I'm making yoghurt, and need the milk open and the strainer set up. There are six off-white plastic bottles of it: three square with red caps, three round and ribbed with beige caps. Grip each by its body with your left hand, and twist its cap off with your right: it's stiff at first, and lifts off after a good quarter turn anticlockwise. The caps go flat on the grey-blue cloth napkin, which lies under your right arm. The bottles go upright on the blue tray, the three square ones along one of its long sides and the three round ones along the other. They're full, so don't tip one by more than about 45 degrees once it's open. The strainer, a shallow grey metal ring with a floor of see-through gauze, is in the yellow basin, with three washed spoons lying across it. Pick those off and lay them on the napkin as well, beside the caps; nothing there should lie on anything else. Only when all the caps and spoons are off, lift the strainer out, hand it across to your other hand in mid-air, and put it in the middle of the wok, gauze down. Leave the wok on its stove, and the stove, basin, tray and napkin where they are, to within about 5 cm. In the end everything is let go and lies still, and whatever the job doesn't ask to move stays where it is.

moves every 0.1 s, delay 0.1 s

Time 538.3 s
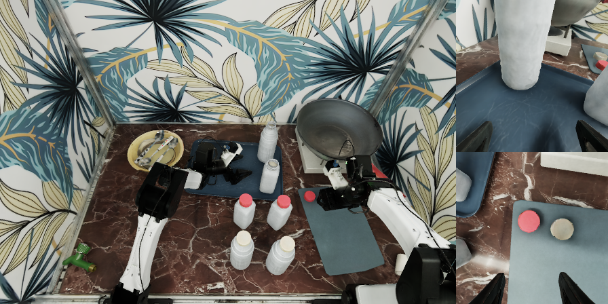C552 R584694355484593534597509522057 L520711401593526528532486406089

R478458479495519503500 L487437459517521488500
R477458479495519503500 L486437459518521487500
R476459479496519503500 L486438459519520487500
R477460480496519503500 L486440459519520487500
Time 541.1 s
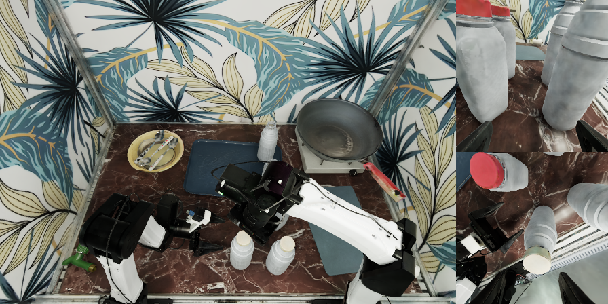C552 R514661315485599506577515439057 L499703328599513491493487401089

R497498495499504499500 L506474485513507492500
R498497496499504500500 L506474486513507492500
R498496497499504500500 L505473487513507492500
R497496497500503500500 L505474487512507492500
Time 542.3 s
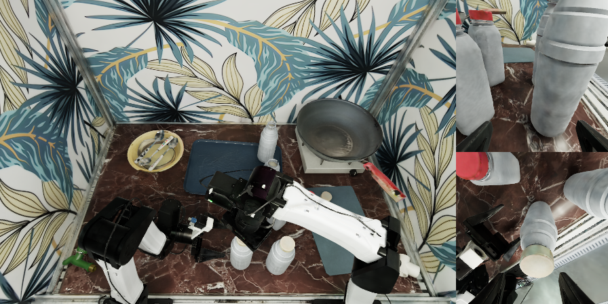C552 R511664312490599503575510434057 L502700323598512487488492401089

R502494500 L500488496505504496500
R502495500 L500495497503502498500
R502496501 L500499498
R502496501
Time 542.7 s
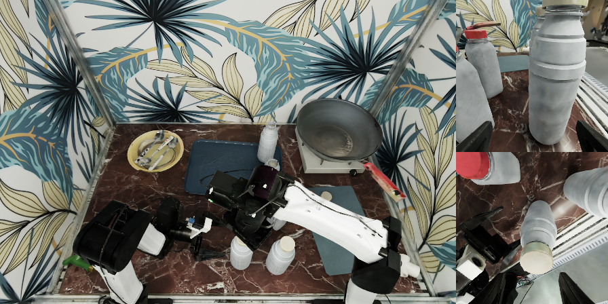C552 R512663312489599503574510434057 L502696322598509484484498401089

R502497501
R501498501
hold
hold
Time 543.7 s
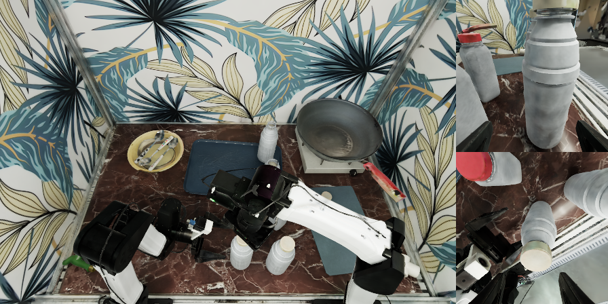C552 R512662312488599504574511434057 L503696320598508481481500402089

L516507492499503502500
L517508495498502502500
L517508498499500502500
L516506501499499502500
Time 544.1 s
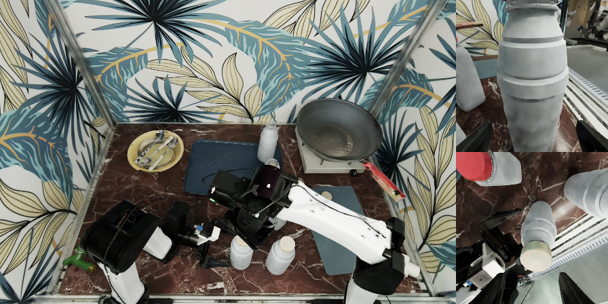C552 R512662312488599504574511434057 L508697314596509474474500403089

L514504504500498502500
L510503507
L510504508
L510505507500498502500
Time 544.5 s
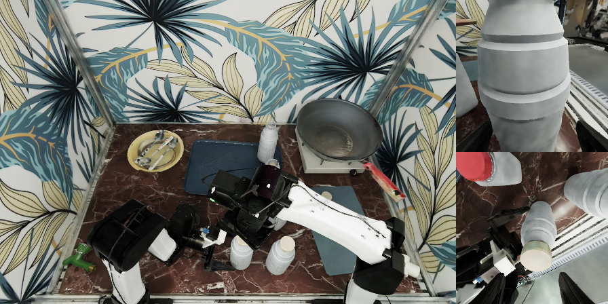C552 R512662312488599504574512434057 L511697313596510473473500404089

L512505505
L512504505
L510505505
L507505507499497502500
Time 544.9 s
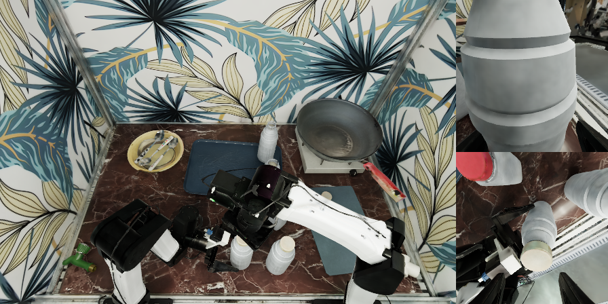C552 R512662312488599504574512434057 L514698312595511472472500404089

L505504509500497501500
L504503509
L504503508
L504503508
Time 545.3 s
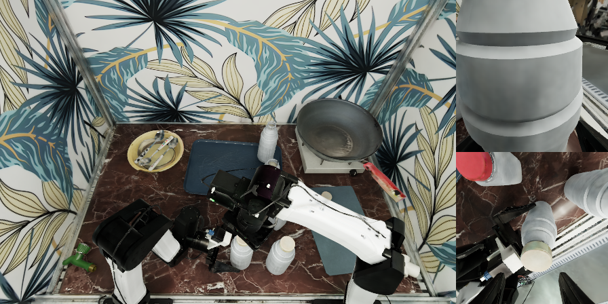C552 R512662312488599504574512434057 L514698312595511472472500404089

L503503507
L502501504
hold
hold
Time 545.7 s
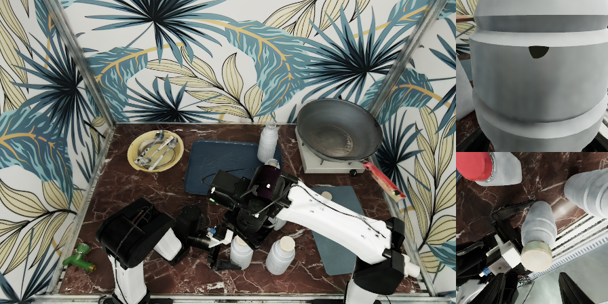C552 R512662312488599504574512434057 L515699314596512474474499403089

hold
hold
R503502501499500499500 L500500500500500500460
R505503502499500498500 L500500500500500500460
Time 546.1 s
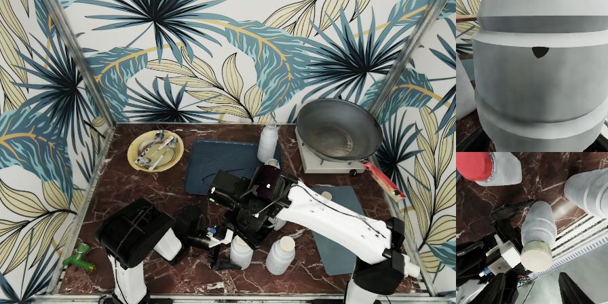C552 R512662312488599504574511434057 L515699314596512474474499403080

R505507501498500497500 L500500500500500500460
R503510500498500496500 L500500500500500500460
R502509499498499496500 L500500500500500500460
R501509499498499496500 L500500500500500500460
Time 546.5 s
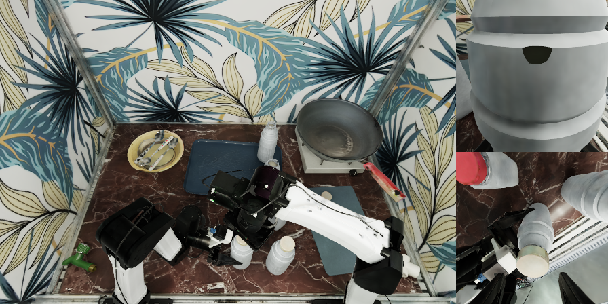C552 R513664313491600503574509433057 L515699314596512474474499403059

R501509500497499495500 L500500500500500500460
R502510499497499494500
R502511499497499494500
R503509498497499494500
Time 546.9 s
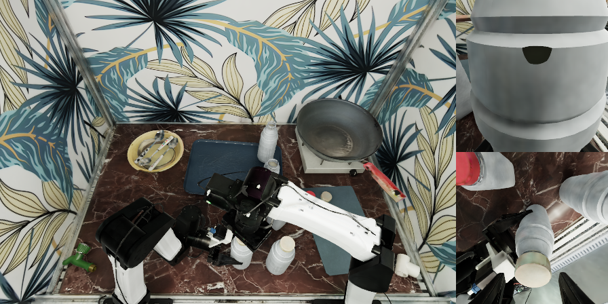C552 R512667313495600501574505433057 L515699314596512474474499403059

R504505498497499495500
R504502498498499496500
R505500497498499497500
R505498497
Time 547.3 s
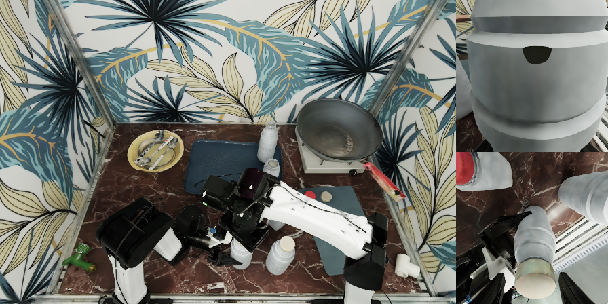C552 R512670313498600500574502433057 L515699314596512474474499403059

R505497497
R506497497
R506497497
R506498497498499497500
R507499497498500497500
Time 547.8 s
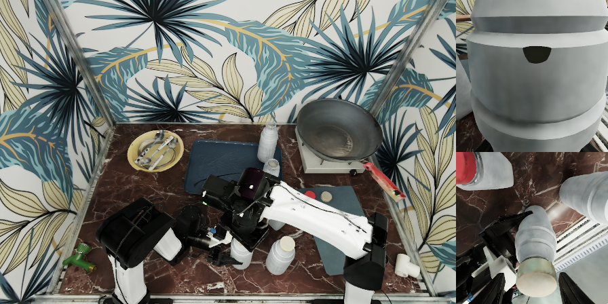C552 R512669313497600500575503434057 L515699314596512474474499403059

R507500496498500497500
R508501495498500496500
R508502495498500496500
R508502495498500496500
R509501496498500496500
R509502497499500498500
R509502499500500501500
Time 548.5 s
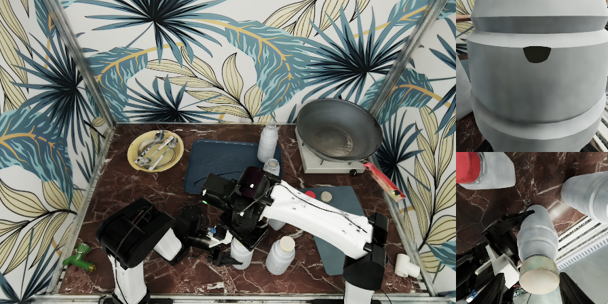C552 R511669313496600500575503434057 L515699314596512474474499403059

R508501499
R503494500502500504500
R497489502503500506500
R497490502503500506500
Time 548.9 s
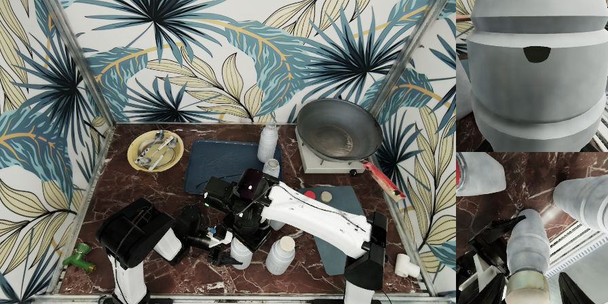C552 R514672313501600498575498433057 L515699314596512474474499403059

R497491502503500506500
R497491502503500506500
R496492502503500505500
R495496503502500504500
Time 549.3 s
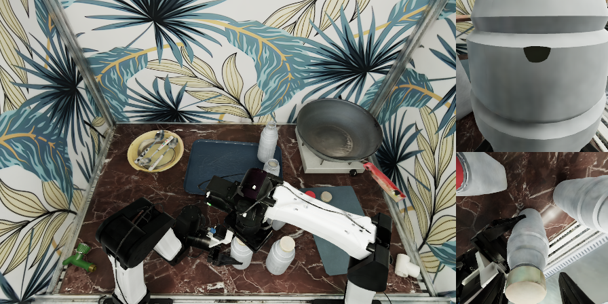C552 R515670313499600499575500433057 L515699314596512474474499403059

R494500503502500503500
R494501504
R493501503
R493500504501500503500
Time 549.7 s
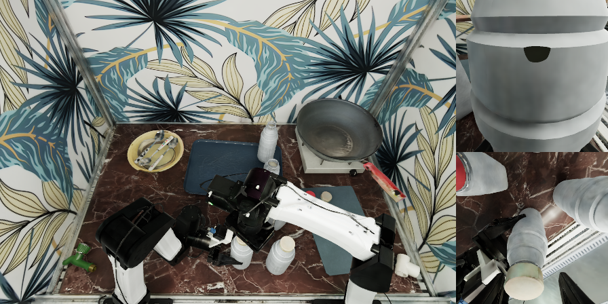C552 R515669312498600499575501433057 L515699314596512474474499403059

R493500504502500503500
R493500504502500503500
R493500503501500503500
R493500504501500503500
R494500503
R495500502
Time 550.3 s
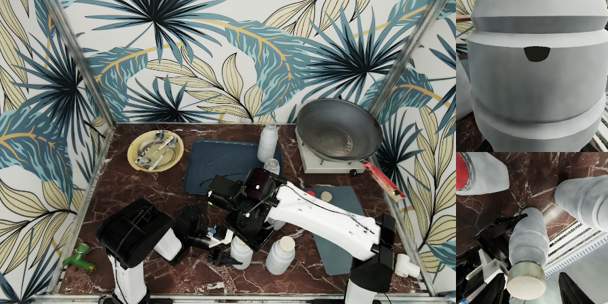C552 R514669313497600500575502434057 L515699314596512474474499403059

R497500501
hold
hold
hold
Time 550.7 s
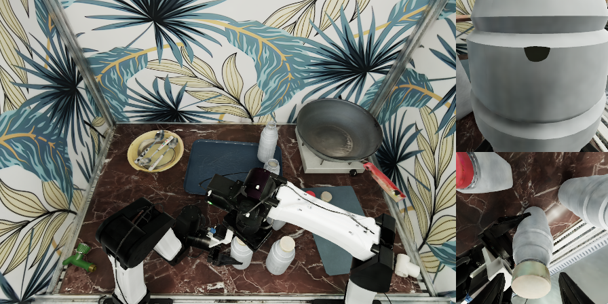C552 R513669313495600501575504434057 L515699314596512474474499403059

hold
R500500500500500500460
R500500500500500500460
R500500500500500500461
R500500500500500500463
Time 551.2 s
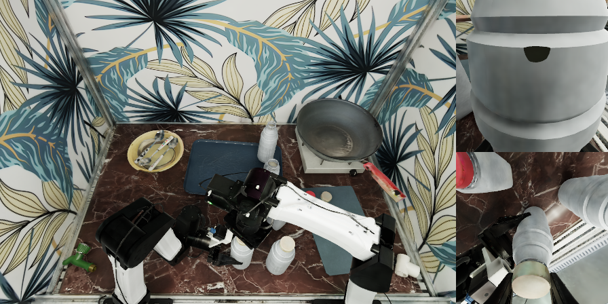C552 R514669313495600500575504434038 L515699314596512474474499403059

R500500500501479499463
R500500500502458499463
R500500500503440499490
R501500501503430499490
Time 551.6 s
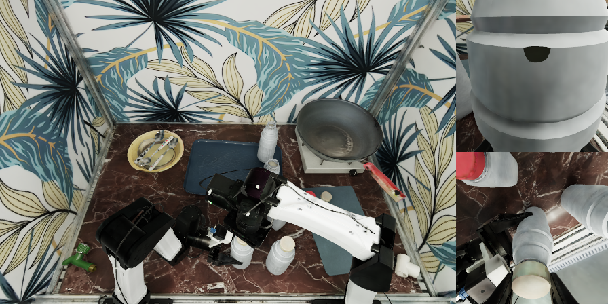C552 R514669313495600500586504449038 L515699314596512475474499403059

R500500501503425499490
R500500501504423499490
R500500501504422499490
R500500501504422499490
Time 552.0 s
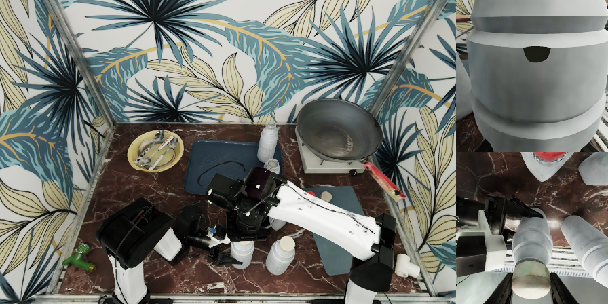C552 R514669314496600499599504516038 L515699314596512475475499403059

R500500501504422499490
R500500501504422499490
R500496501504444500490
R499492501504465502490
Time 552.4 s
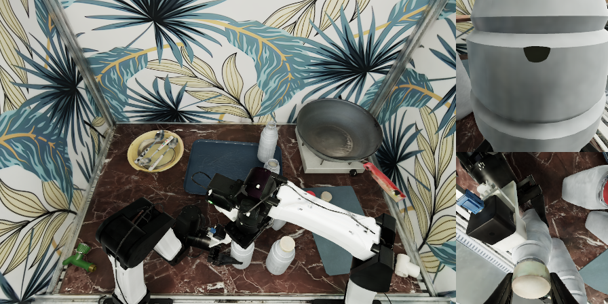C552 R514669314496600499563503577038 L515699314596512475475499403059

R499488502504482504490
R499483502505490506490
R499484502504495506490
R499485502504497506490
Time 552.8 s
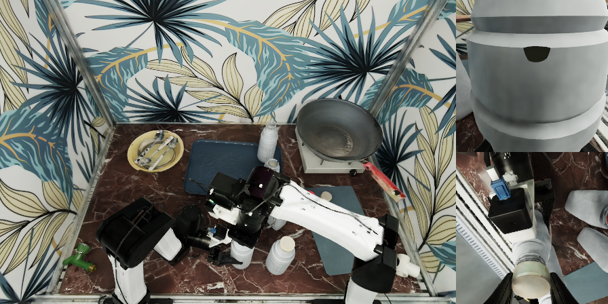C552 R514667314495600500545502589038 L515699314596512475475499403059

R498489502503499504490
R498492502502499503490
R498493501502500503490
R498494501501500503490
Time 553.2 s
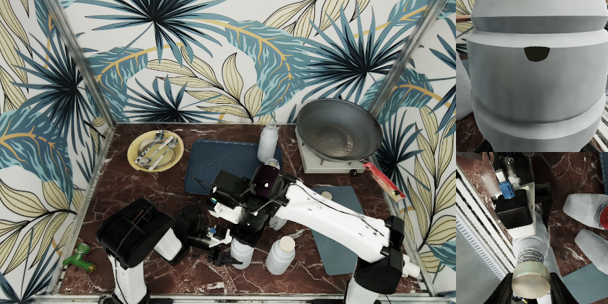C552 R514665314493600502544502590038 L515699314596512475475499403059

R499495501
R499495500
R500496500
R499498500
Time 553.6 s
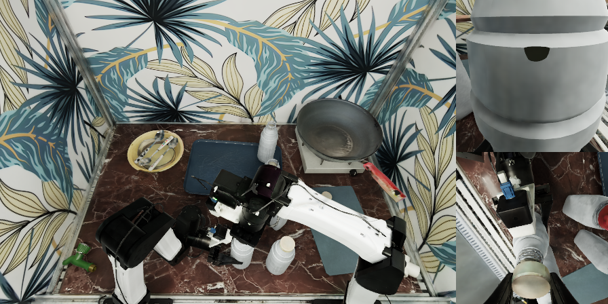C552 R514664314492600502544502590038 L515699314596512475475499403059

hold
hold
hold
R507496504501499501490
R515491508501499502490
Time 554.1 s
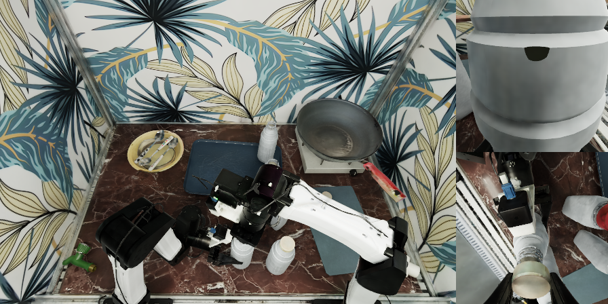C552 R514664314491600503543502590038 L515699314596512475475499403059

R526486513502499504490
R535486516502499504490
R540495516501500501490 L500496500502501498490
R539504515499501499490 L501491500504502496490
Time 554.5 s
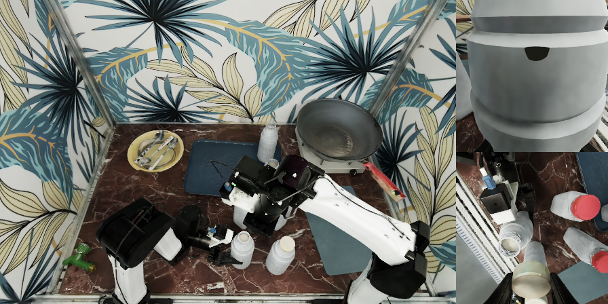C552 R523658320485599507545500589038 L515699314596512475475499403059

R537514514497502497490 L500477500507501494490
R536520513496503496490 L500463501509499493490
R534523513496504496490 L495455508509494493490
R533523512497504497490 L490449516510489492490
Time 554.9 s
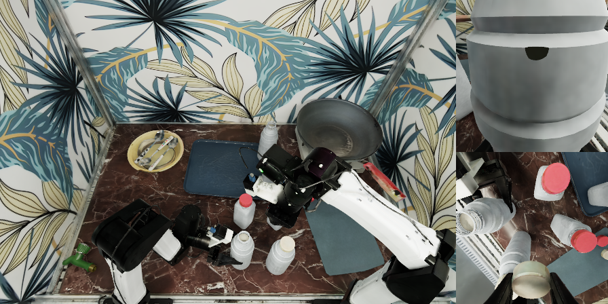C552 R536660325488599507550500586038 L515696313596512474474499403059

R532524513497505497490 L484461527508485494490
R532525514497506498490 L479473537506481497490
R532525515498506498490 L476482542505480498490
R532526515498506499490 L475484542506480498490
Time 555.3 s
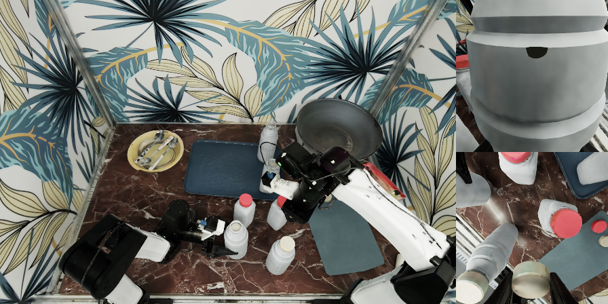C552 R549667330493600505558500581038 L510687319598509485485503401059

R531526515498506499490 L475484540507482498490
R530526516499507500490 L474484540508482498490
R529527517499507501490 L475482541509483497490
R529528517500507501490 L477481542511484497490
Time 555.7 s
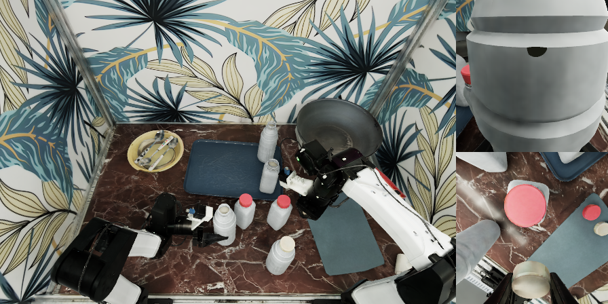C552 R561674336495600505567500575038 L501687330599511502502499400059

R528528518500507502490 L481480545511485497490
R527528518501508502490 L485479549512486498490
R526528519501508503490 L491477554513487498490
R526529519501508503490 L495476557514488498490
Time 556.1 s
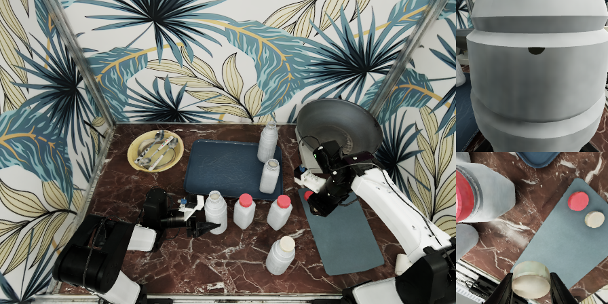C552 R572681341495600506575499566038 L495688340598511514514498401059

R526531520501508503490 L500477557514488498490
R525533520501508503490 L502477557513488498490
R525536520500508503490 L504474556514489497490
R525538521500508504490 L507471557515489497490
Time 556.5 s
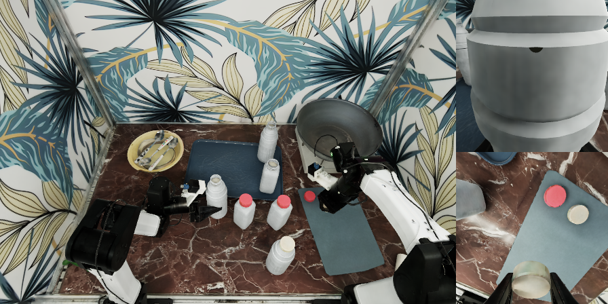C552 R582688347495599511582498557038 L496688353597512521521497402059

R524539521501508504490 L510470556516489497490
R523540520501508504490 L511469555516489496490
R519543518501507504490 L513469553516489496490
R516545517501506503490 L513468553516489496490
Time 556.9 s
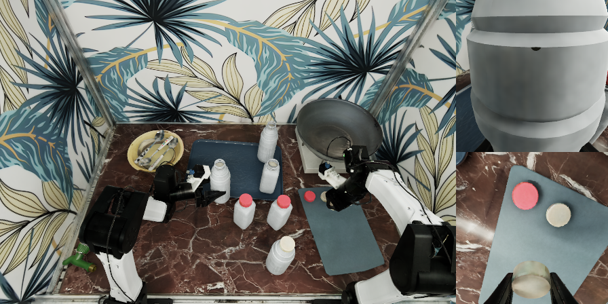C552 R592697354494599513588499547038 L499689367595512527528498404059

R509550513500504503490 L513465554516488496490
R502553510500502503490 L513463555516488495490
R498540506 L513464555516488495490
R497525503 L512466554514487495490
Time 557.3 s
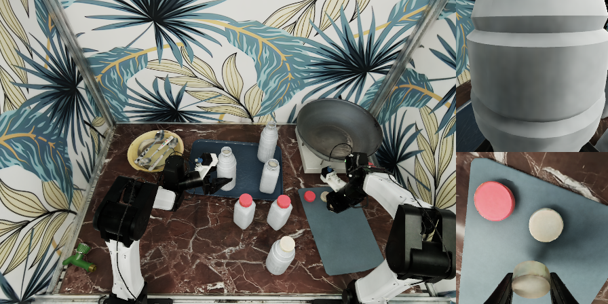C552 R596710357494599514590500543038 L504688380594511533533500406059

R497512502 L512467553513487495490
R497510499 L512465553513486495490
R497511496498500502490 L512463554514486495490
R497511494497500502490 L511462554514485495490
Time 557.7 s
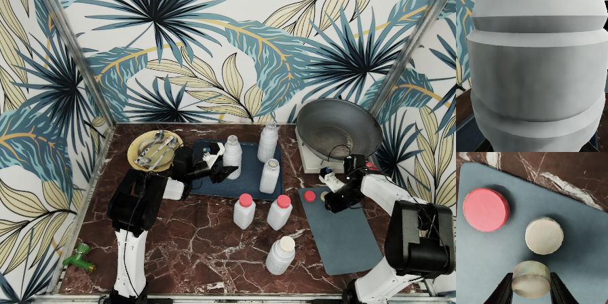C552 R596712359494598517590498543038 L508689392591511539540500408059

R497510494497500502490 L510462554514485495490
R498508495497500501490 L509461554514484494490
R499505497 L509462554514484494490
R500502498 L509461554514484494490
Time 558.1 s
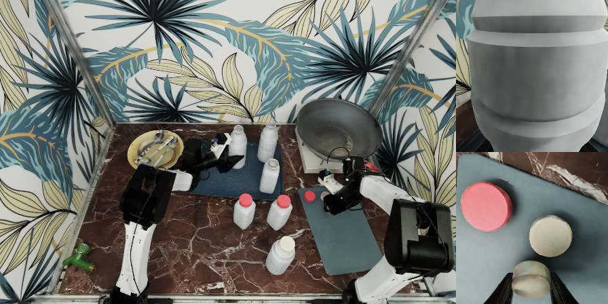C552 R595714358492599515590501543038 L513690405588511547547500412059

L509466551514484494490
L509469547515484493490
L504477535513487494490
L500481524510490495490
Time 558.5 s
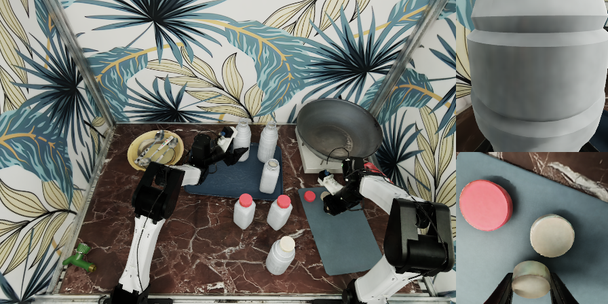C552 R595715358492599515590501543038 L517695416583513555555500417059

L497472517511492495490
L495477515509492496490
L495484514508493497490
L495489514507493498490
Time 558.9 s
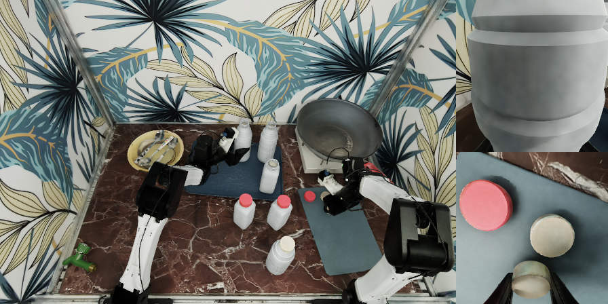C552 R595715358492599515590501543038 L518697418582513556556499417059

L495491514506493498490
L495494513505493499490
L495497513504493499490
L494500512503493499490
L494503512502493500490
L494506511501492500490
L494509511500492501490
L494509511500493501490
L494509511500492501490
L494509511500492501490
L494509511500492501490
L494509511500492501490
L494509511500492501490
L494508510500493501490
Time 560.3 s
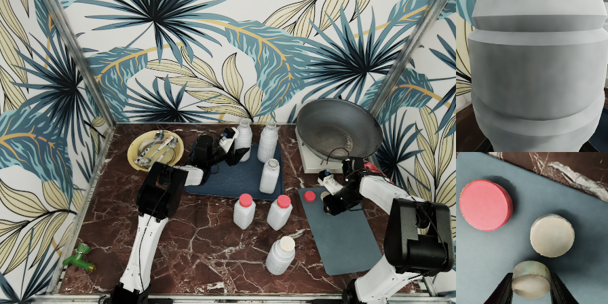C552 R595715358492599515590501543038 L518697418582512556557500418059

L493508509499493501490
L493508507499495501490
L495508505498496501490
L496508503498498501490
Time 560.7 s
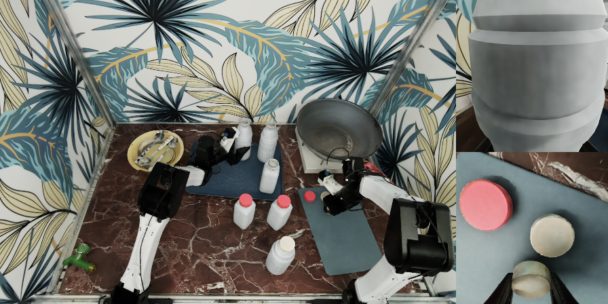C552 R595715358492599515590501543038 L518697419580511559559500420059

L496508502
L496508501
L496508501
L497507501
L497507500
L497507500
L497507500
L497507500
L497507500
L497507500
L497507500
L497506500
L497505500
L498505500
L498505500
L498505500
L498505500
L498505500
L498505500
L498504500
L498505500
L498505500
L498504500
R500499501500500500521 L498504500499499501522
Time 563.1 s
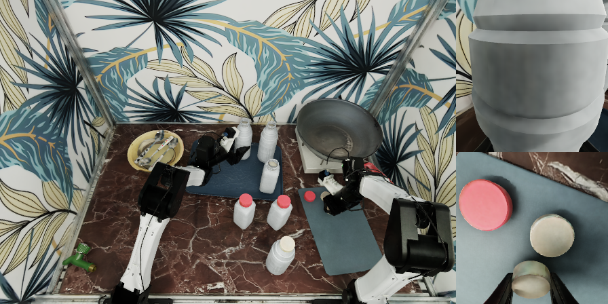C552 R595715358492599515590501543038 L518697420579510560560500420059

R500499501500500500521 L498503500499499501522
R500488499500500500519 L491501495499494501519
R501478498 L491478488505492498500
R499464497500502500500 L489450484511487496500
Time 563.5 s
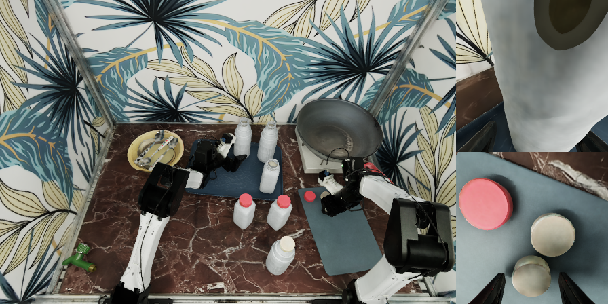C552 R595714357492599513590502543057 L512712418573524563566496425079

R498453499501504500500 L486438481512484495500
R490450497500508500500 L487435477512483494500
R484453493497512501500 L491431476514484492500
R485469492496510501500 L503429485516490490500
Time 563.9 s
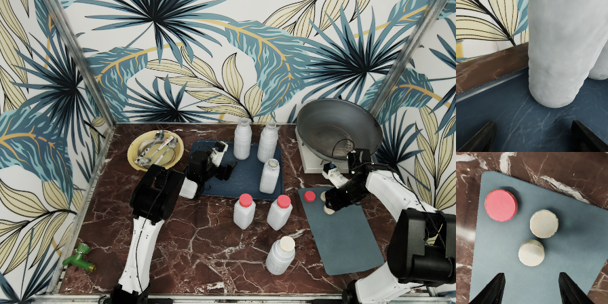C552 R594702357493599516592500539057 L501714411558532575579499439079

R491483493496507501500 L515426495518497488500
R498493494497505500500 L524424503520502487500
R499495497499503500500 L526424503520505487500
R499495501 L528424502520506487500
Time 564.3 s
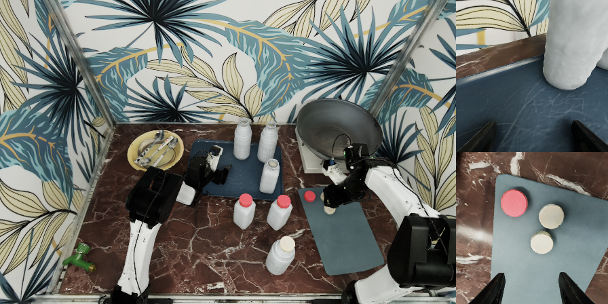C552 R592697355493599512594503533057 L496715409548535580586500448079

R499494503 L529424501520507487500
R499495503 L526425502520506488500
R499495503 L520430504519505489500
R489485501500505500500 L505442494516499492500
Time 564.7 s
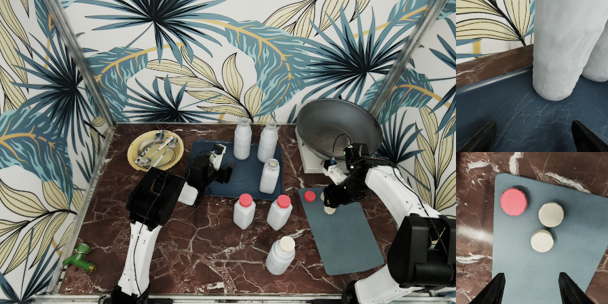C552 R591697355493599512595503532057 L501709408552529580584499446079

R480475500497511501500 L494461482512492495500
R471468498496516501500 L486480470507487498500
R470469494494520501500 L485491467504484499500
R470476490491521501500 L483492469504483500500
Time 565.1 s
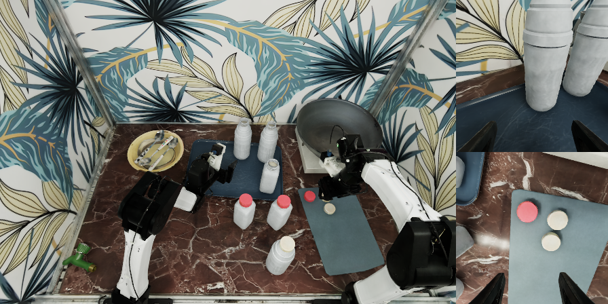C552 R584687357493599514597503525057 L501699400550522584586499449079

R471479488490522501500 L479490472505482499500
R471482490490521501500 L477488473506483499500
R470485492489520501500 L477489473506483499500
R469487493490518501500 L477490472505485498500
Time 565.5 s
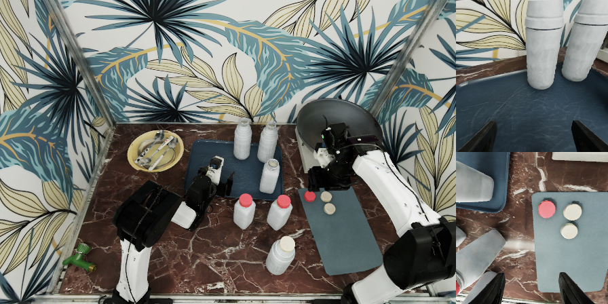C552 R572676355492599512599507508057 L497700388539524589592501460079

R468488494491516501500 L478490471505486498500
R466492492492513500500 L478490470505489498500
R464494492493511500500 L478491470505490498500
R462498491494509500500 L480492469505493498500
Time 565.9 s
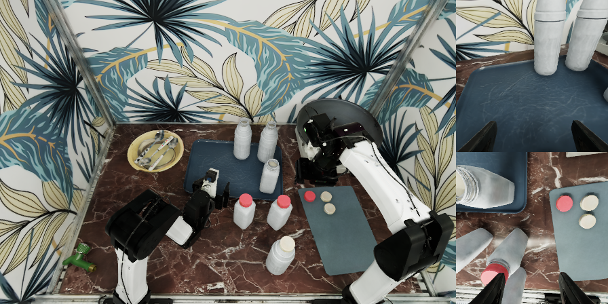C552 R560669355490599510599510497057 L493701376531524592595502468079

R462501492495507500500 L482493469505495498500
R461504492497505499500 L487494468505499498500
R461506493498503499500 L491494467505502497500
R460508493499502499500 L497493467504506497500
